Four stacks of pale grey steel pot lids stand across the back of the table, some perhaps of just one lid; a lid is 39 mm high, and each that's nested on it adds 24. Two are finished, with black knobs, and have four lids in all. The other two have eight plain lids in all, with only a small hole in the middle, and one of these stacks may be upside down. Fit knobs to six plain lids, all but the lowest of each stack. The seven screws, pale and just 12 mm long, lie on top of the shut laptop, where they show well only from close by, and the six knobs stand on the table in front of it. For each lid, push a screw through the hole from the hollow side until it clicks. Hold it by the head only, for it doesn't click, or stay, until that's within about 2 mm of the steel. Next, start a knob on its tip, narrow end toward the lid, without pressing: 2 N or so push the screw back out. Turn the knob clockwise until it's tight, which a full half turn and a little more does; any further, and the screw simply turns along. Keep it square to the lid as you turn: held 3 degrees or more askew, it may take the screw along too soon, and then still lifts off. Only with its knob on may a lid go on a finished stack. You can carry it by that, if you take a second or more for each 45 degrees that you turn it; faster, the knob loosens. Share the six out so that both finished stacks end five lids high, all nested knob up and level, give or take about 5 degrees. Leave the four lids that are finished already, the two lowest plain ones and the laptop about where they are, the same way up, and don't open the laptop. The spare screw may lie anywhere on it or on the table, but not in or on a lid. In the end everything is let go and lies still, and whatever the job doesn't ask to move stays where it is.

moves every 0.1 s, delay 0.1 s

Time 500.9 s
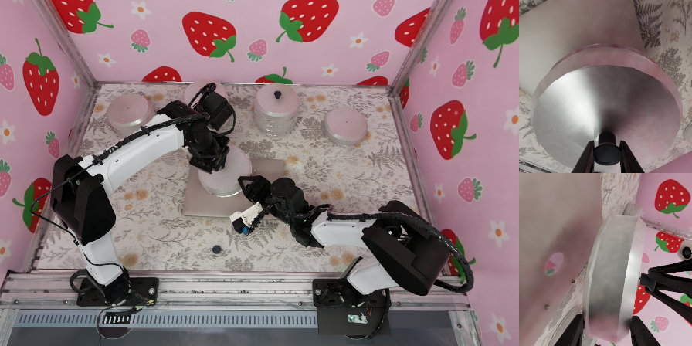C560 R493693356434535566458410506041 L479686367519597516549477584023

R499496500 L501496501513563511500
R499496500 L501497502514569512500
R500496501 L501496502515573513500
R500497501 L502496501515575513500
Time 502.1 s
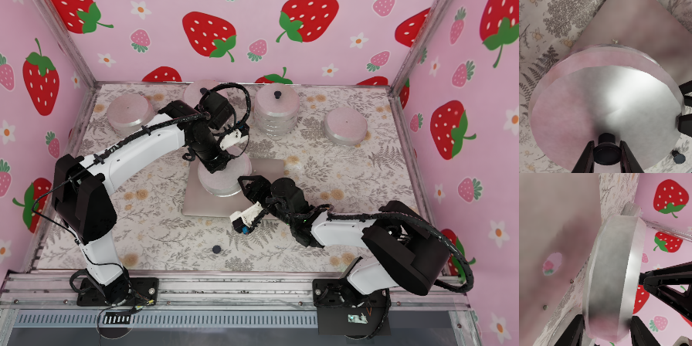C560 R493692356434535566458409506041 L480686366520597516552503415023

R500498500 L500497499516577514500
R500498500 L500497499516577514500
R500498500 L500497499516577514500
R500498500 L500498499516577514500
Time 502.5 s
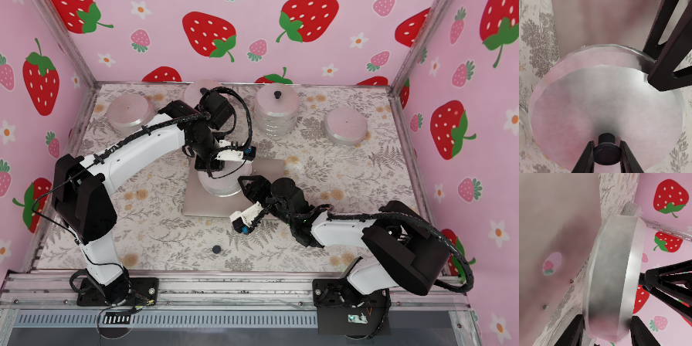C560 R493692356434535567458409506041 L480686365520597515482519404023

L500498499515573514500
L499498499514569513500
L499497499511551510500
L499497499507535507500
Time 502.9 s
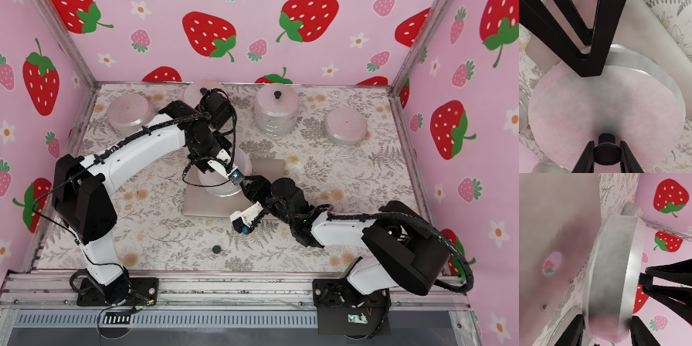C560 R493692356434535567458409506041 L479686365520597515424525439023

L499494499504520504500
L499492498503512502500
L499491499502507501500
L499490498501504500500
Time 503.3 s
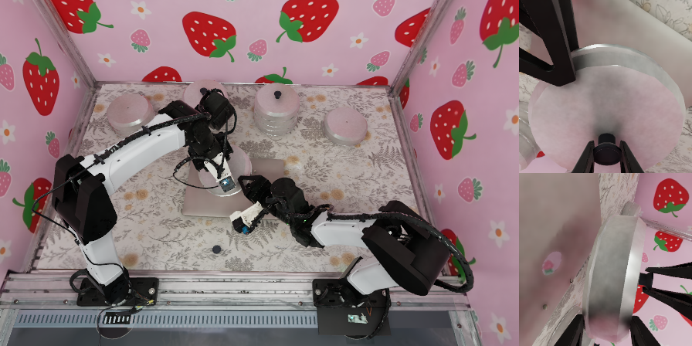C560 R493692356434535567458409506041 L479686365520597515413524458023

L499490498501503500500
L499491498
L498491499
L498491499
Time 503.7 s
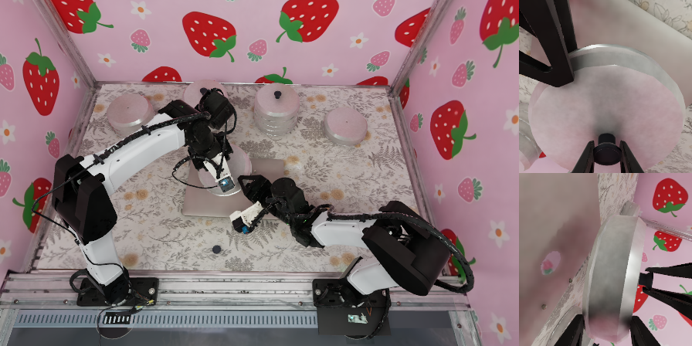C560 R493692356434534567459409506041 L479685365520597515412524459023

L498492499
L499493498
R500502500 L499495498
R501503500 L499495498
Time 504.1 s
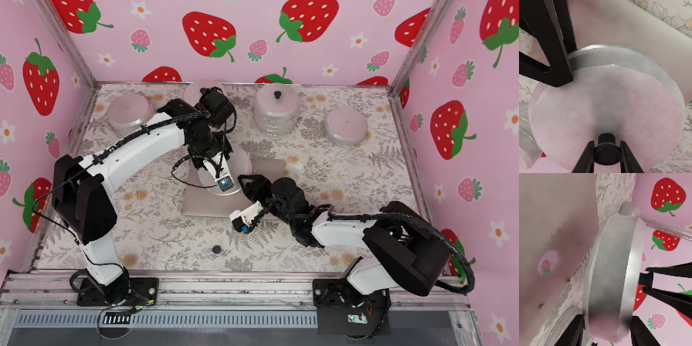C560 R493691356434533567459409505041 L479684365519597516411524460023

R501503500 L499496499
R501503500 L499496499
R501504499 L499497499
R501504499
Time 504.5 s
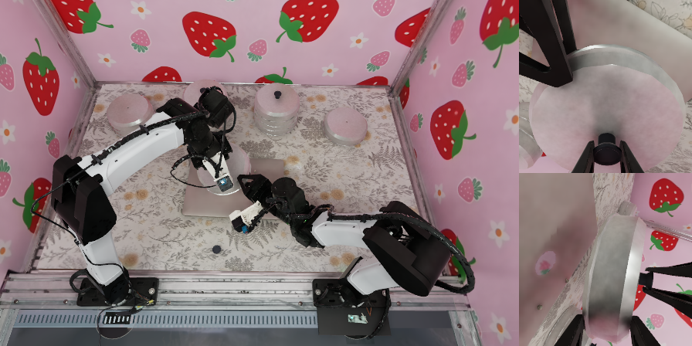C560 R493690356433532567460408504041 L479684365519597516411524461023

R501505499
R501505500
R501506500
R502506500
R501506500
R501506499
R501505499
R501505500
R502505500
R501505500
R501505500
R501505500
R501505500
R501505500
R501504500 L500499500
R501504500 L500498500
R501504500 L500498500
R501504500 L501497500
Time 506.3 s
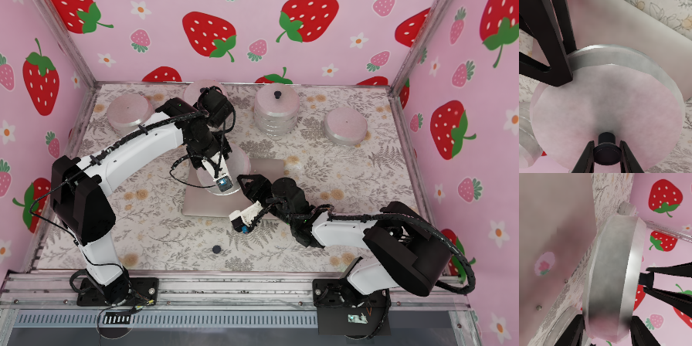C560 R493690356433532567460408504041 L478683365519597516411524461023

R501504500 L501497501
R501504500 L501497501
R501504500 L501497501
R501503500 L502497501
R501503500 L502497501
R501503500 L501497502
R501503500 L501497502
R501503500 L501497502
R502504500 L502498501
R502504500 L502498501
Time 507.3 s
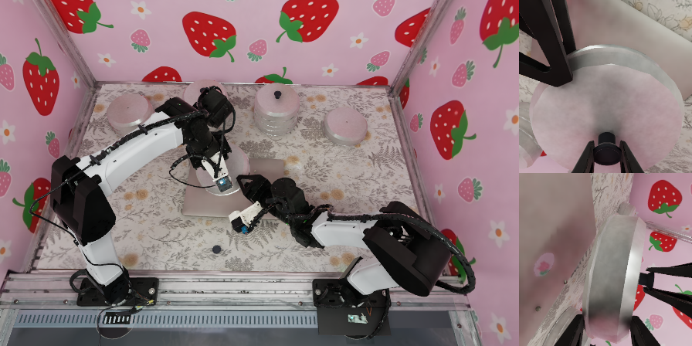C560 R492690356433532567460408504041 L478683365519597516411523461023

R501504500 L502499501
R501504500
R501504500
R501505499
R502505499
R501504499
R501504499
R502504499
R502504499
R501504499
R501504499
R501504499
R501504499
R501504499
R501504499 L500500499500500500518
R501504499 L500500499500500500518
L500500499500500500512
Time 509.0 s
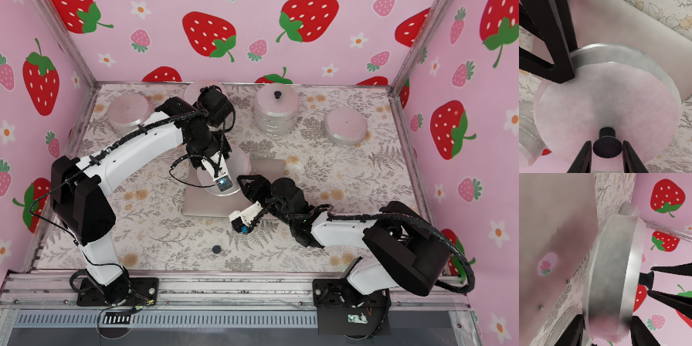C560 R494694356435537566457410507041 L479682365519597516411524461034

R494480502505498507490 L498504498
R489467505509498511490 L498506498
R489466505509498511490 L498506498
R489467505509498511490 L496506497498500502500
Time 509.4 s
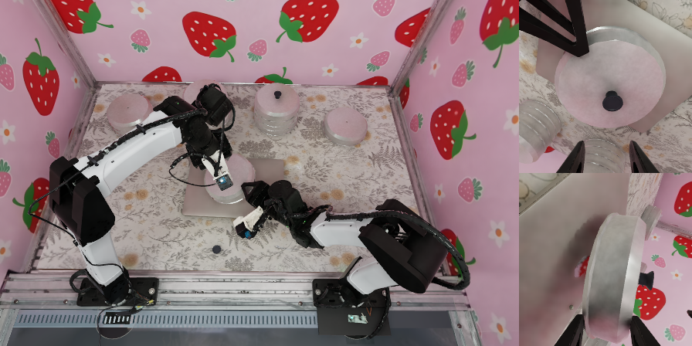C560 R496699355438544565451414513041 L479681365520596517411525461040

R490470505508498510490 L495507495497500503500
R491477503506498508490 L494505493496500503500
R493485502504498505490 L493502491495500503500
R496492501501498502490 L494492491496498500500
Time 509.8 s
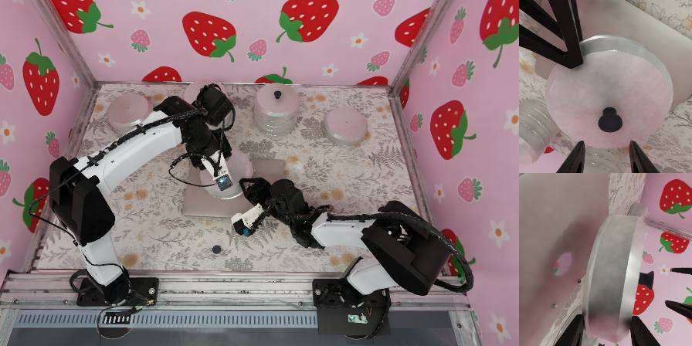C560 R494694356435537566456410508041 L478682365520597516411525461040

R498497500499498501490 L497482493498495496500
R504492512497501501490 L497474496500483488490
R510488523496504502490 L496470498501472481490
R518480542496510503490 L488479495497460476494
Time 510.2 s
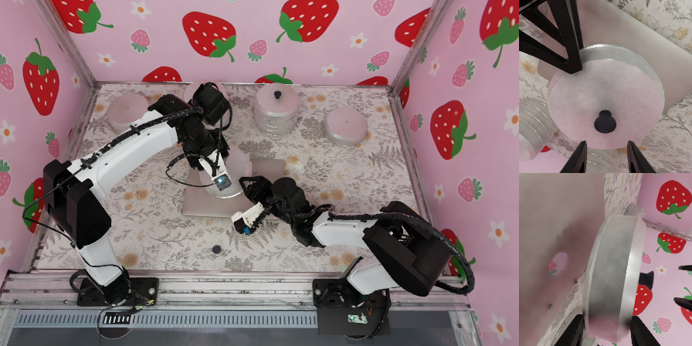C560 R495693357435537566458410508041 L478677362523596516415528455033

R523475552495513505490 L482491494493452473500
R528476559495516506490 L480503493489448472500
R530481562494517506490 L482507494488446470500
R532492564494518505490 L483509495487447468500
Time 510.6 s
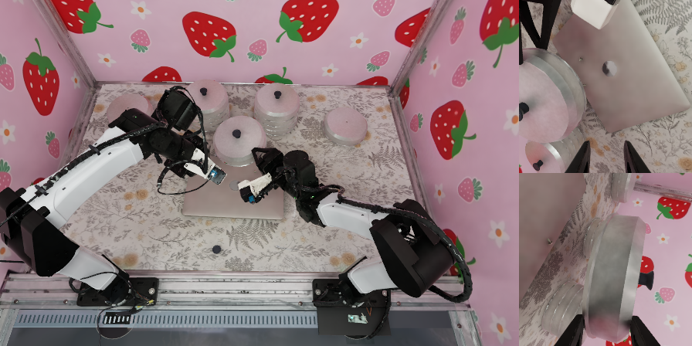C560 R504681376444531577467407514041 L469674357536590524451540422031

R533499565493519505490 L483510495486447466500
R534501566494520506490 L483512496485448465500
R535499568496520508490 L483515496485449464500
R534502566497519508490 L482520496484451465500
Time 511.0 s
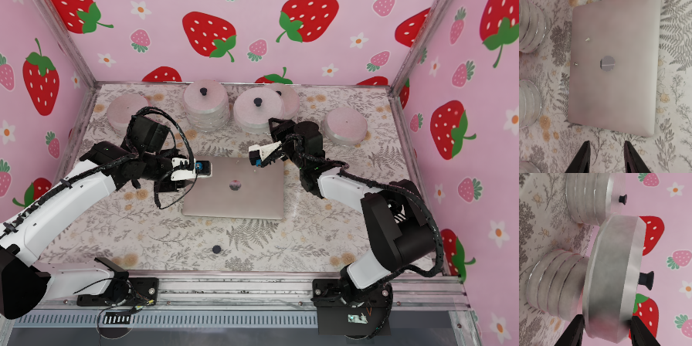C560 R515677397458530586478405522041 L460679352546583532508532406031

R533506563497519508490 L481523495484453465500
R523510548497514506490 L483523496485461474500
R514511535497509505490 L484522496487468481500
R507509518497505504490 L492511502492480489500
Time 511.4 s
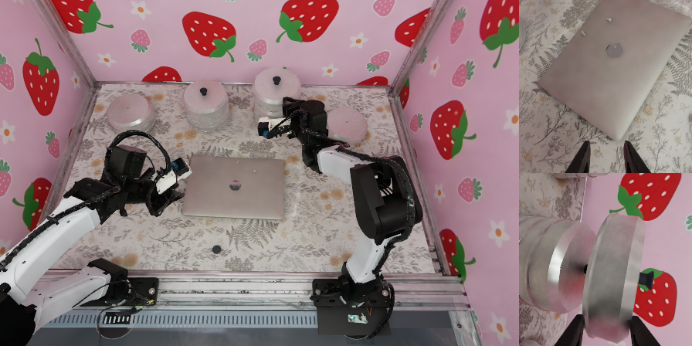C560 R525677415471529591489404527041 L452688347550577540554508416031

R503507510498503502490 L497506505496488493500
R501506505 L500500508499494496500
R501506505 L500500507500496497500
R501506505 L500501507501497498500
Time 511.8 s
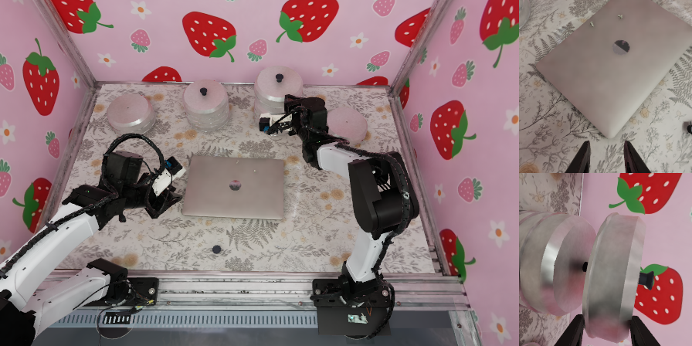C560 R526678418473529592492404528041 L451690346550576541564499423031

R501506505 L500501506501498498500
R501505504 L500502505
R501504503 L500503503
R501503501 L500502502
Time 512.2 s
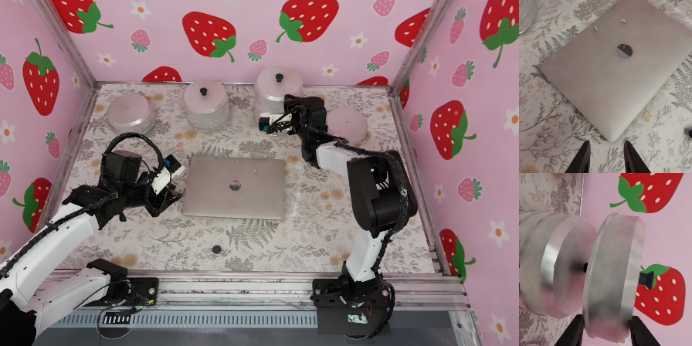C560 R526679419473530592492404528041 L451690348551575543566499425031

hold
hold
hold
hold
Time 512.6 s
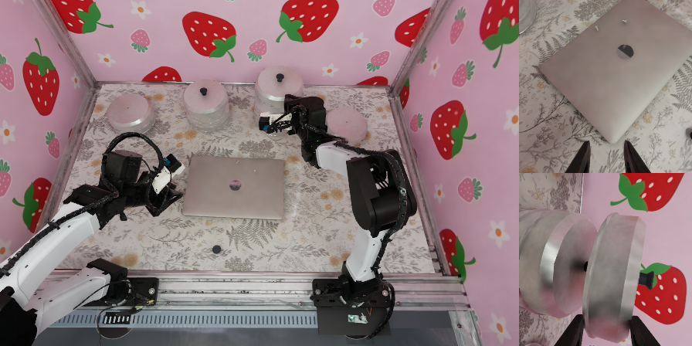C560 R527679419474530592492405529041 L451690348551575543566499425031

R500498502503500501490
R500496503505500502490
R500502504507500502490
R500507503508500502490
R501516501506500501490
R502524498504500500490
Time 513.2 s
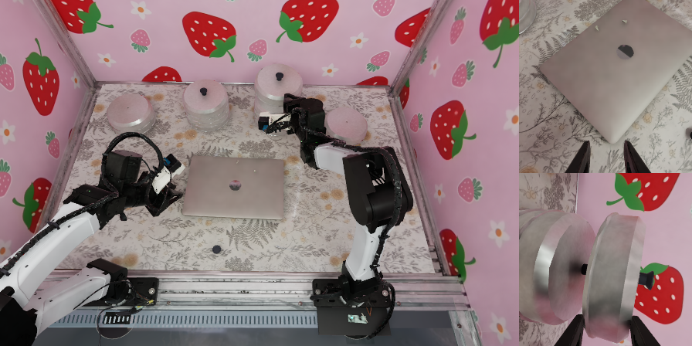C560 R526681421474526593493403525041 L451690348551575543566499425031

R502522497502500500490
R502518497
R502512497502500500490
R502510497501500500490
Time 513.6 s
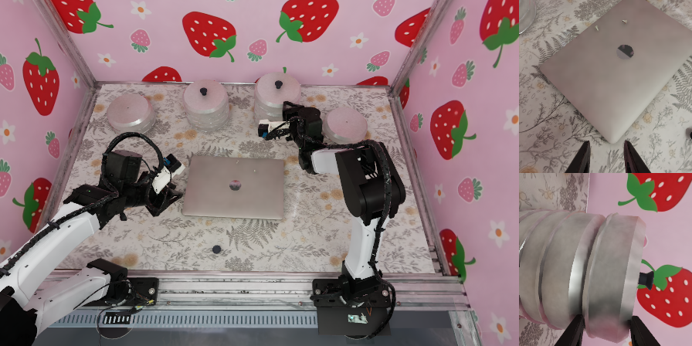C560 R526688421474526593493403525041 L451690348551575543566499425030

R503510496
R503512495499500499490
R503512495
R503512495
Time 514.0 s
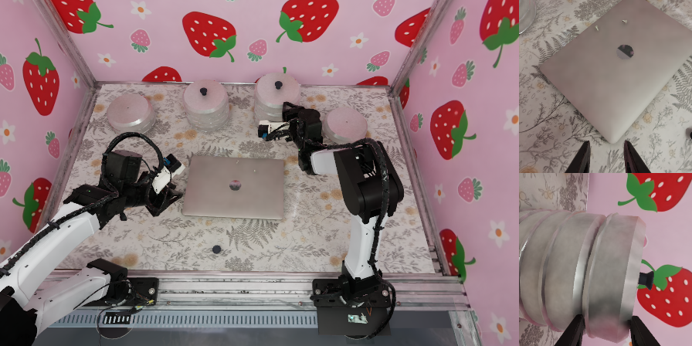C560 R526689421474525593493403524041 L451690348551575543566499425030

R503512495
R503512495
R503512495
R503511496
R502509497
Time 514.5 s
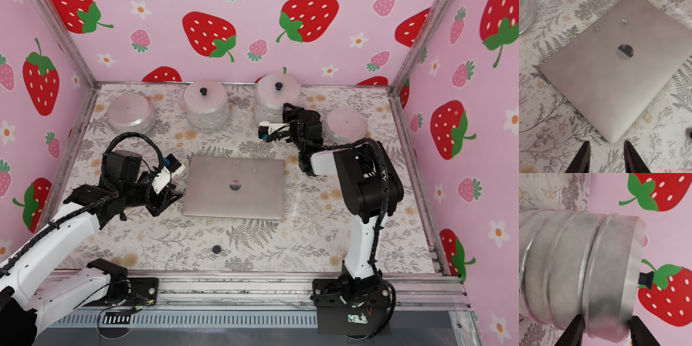C560 R527690420474525593493403524041 L451690348551575543566499425030

R501505498
hold
hold
hold
R500499500500500499525 L495494504502500503540
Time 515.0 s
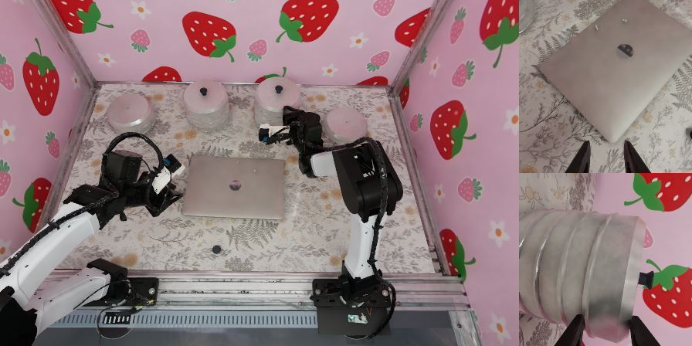C560 R527692420474527593493404526041 L451690348551575543566499425030

R500499500500500499525 L489488509504500505540
R500499500500500500518 L476467532517501509523
L466446555530501513500
L453439573539502521500
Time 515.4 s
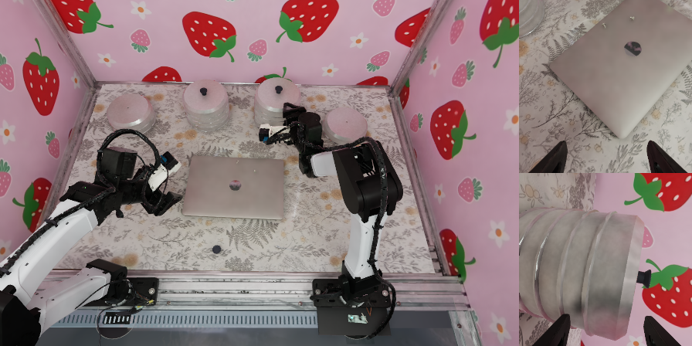C560 R527692420474527593492404525064 L446687352547575547566505425071

L446442580544502527500
R503498496499501500500 L441456582543501534500
R506498492499502499500 L439465581543500537500
R509499482496505502500 L442476577540499539500
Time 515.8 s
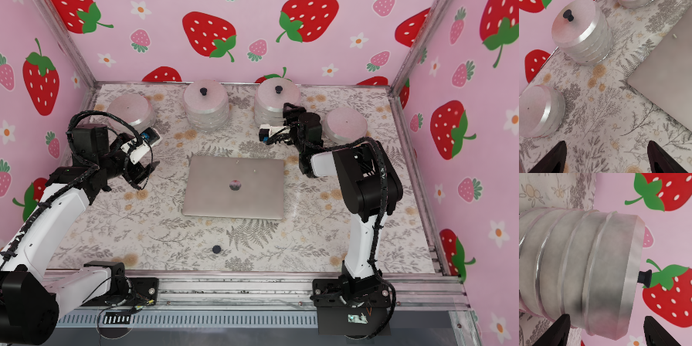C560 R527693419474527593492404526064 L430677374532563571561544434071

R510496475495508505500 L444483572538497538500
R502498469491514517463 L449497563532496537500
R493504467487520528463 L452503557529494535500
R481513463484525540480 L455508552526493533500
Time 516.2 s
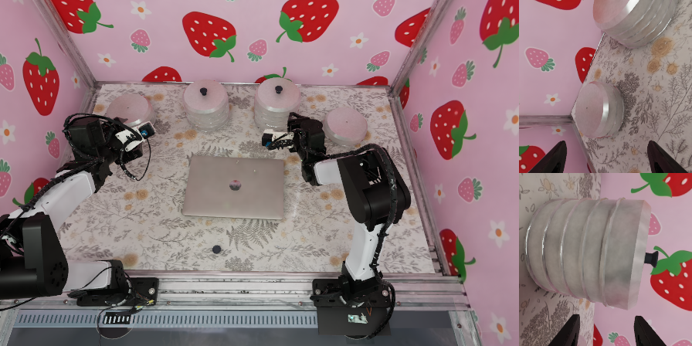C560 R530693412481531593501405532038 L414683394513549586540577450071

R479519461482529547500 L457511549525492531500
R480520460484534552500 L461519543521492529500
R482518460486537555500 L464526539518492527500
R480516459490539556500 L474526527511495520500
